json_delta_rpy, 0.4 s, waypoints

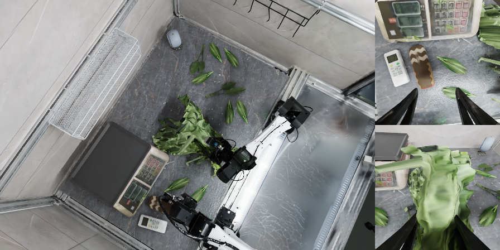R 236 6 140, 82 -10 -56, -10 -99 3, 62. L 226 297 124, 46 -4 -89, -9 -100 -1, 71. Camera 235 199 1312, 11 -19 -98, -86 -50 0

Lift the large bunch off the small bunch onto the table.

{"right": {"position": {"x": 2.9, "y": -1.9, "z": 34.8}, "rotation": {"roll": 1.1, "pitch": -4.6, "yaw": -0.6}, "grip": 0.22}, "left": {"position": {"x": 0.1, "y": 0.1, "z": 0.1}, "grip": 0.73}}
